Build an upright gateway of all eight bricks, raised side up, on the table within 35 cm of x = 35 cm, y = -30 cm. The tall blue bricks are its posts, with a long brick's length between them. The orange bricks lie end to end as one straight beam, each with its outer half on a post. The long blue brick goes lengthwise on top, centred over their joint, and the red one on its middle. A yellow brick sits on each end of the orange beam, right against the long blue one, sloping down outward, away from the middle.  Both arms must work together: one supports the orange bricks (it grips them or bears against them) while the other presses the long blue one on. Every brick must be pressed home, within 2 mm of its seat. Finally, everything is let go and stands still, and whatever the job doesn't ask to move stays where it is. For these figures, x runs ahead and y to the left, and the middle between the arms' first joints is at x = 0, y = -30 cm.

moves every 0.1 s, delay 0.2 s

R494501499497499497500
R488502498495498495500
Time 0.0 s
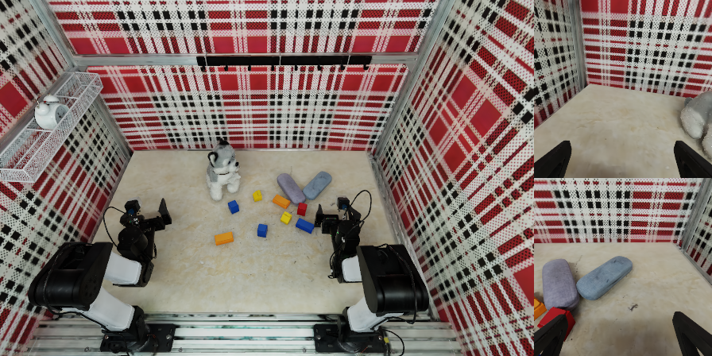C551 R556696375504520598600498496094 L397686375482503598598494518095

R477501496490496490500
R468498495488494486500
R464498495485493483500
R466503494483493481500
R468510492480493479500
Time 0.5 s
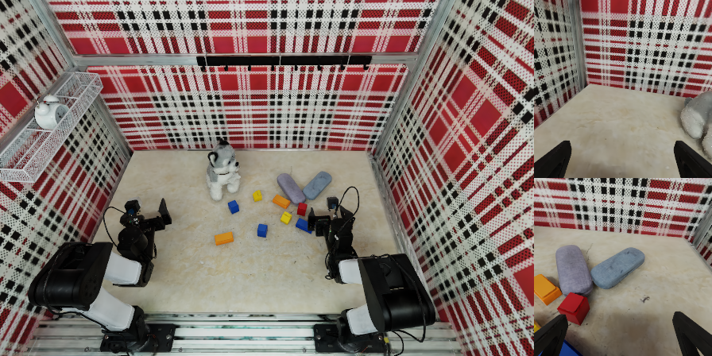C551 R547696374499529596599490504094 L397686375482503598598494518095

R469512490480493479500
R469510489480491479500
R469507489481490480500
R468505489482489481465
R467507488482488481465
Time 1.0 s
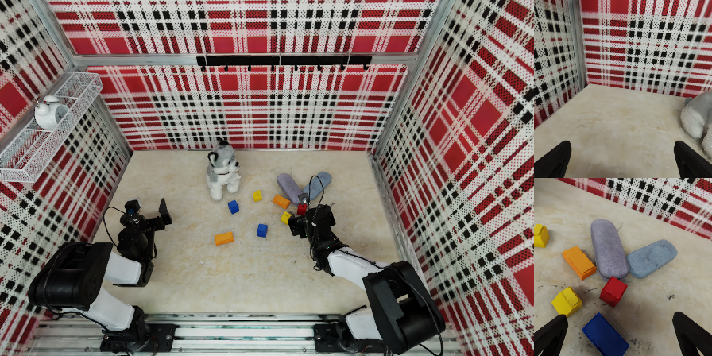C551 R531698371494550587593472523094 L397686375482503598598494518095

R467511487481486481482
R468512487481485482500
R468510487482484483500
R465508486483482484500
R463508485483480486500
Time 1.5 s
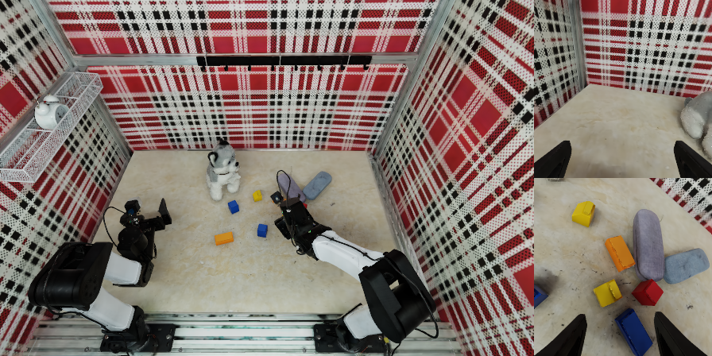C551 R516699369490568573580462546060 L397686375482503598598494518095

R462508485483479487500
R462508485483479488500
R461507484483478489500
R461507482483477490500
R462507482483476491500
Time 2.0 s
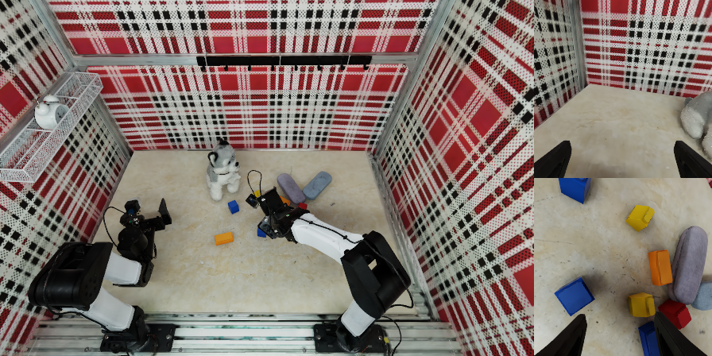C551 R500701367486582556560462571060 L397686375482503598598494518095

R462507481483475493500
R462507481484474494500
R461507479484474495500
R460506479484473495500
R460506478484473497500
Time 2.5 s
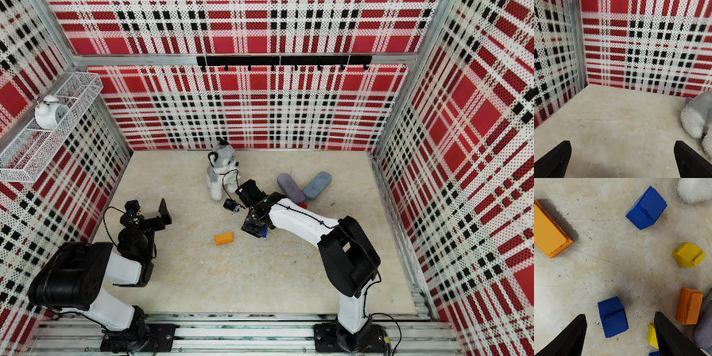C551 R484703364480591536535472590060 L397686375482503598598494518095

R461506478484472498500
R463506476484472499500
R464506476484473499500
R476505478487479499500
R480506477488481500500
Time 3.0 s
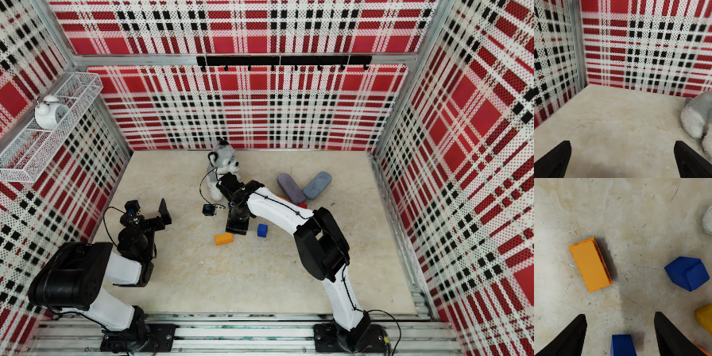C551 R467704362472595515505486599060 L397686375482503598598494518095

R484507478489483500500
R481506482490484501500
R483506483491486501500
R489509483492489500500
R494509484493492499500
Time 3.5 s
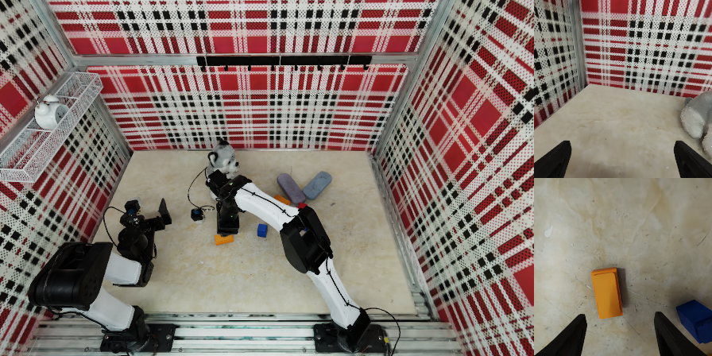C551 R458706360469595500485495599060 L397686375482503598598494518095

R496510486494494499500
R496510488495495499500
R496510489495496500500
R495511490495496500500
R496510490496496500500
